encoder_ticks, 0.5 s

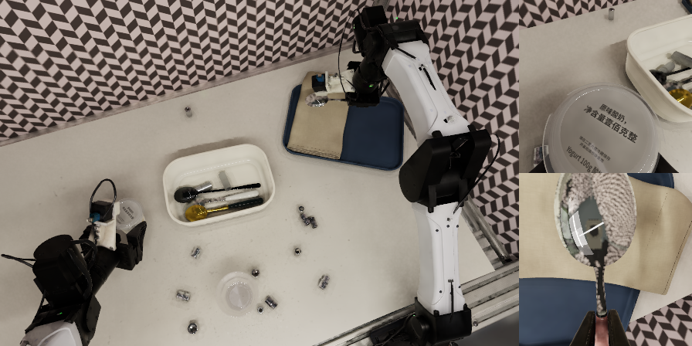R joints -9 145 144 -78 -1 -78, 523 -389 87, 18 -3 -98, 92 -36 18, 10. L joints -6 96 39 22 22 13, 407 193 68, 70 -46 -55, -53 -85 4, 55. Camera 142 1 766, 37 -15 -92, -35 -94 1
1943,3696,3689,1158,2041,1160,10,1975,3145,2490,2296,2299,2195,55

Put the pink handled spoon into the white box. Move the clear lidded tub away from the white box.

2055,3593,3600,1150,2061,1244,0,1958,3080,2310,2475,2241,2159,14
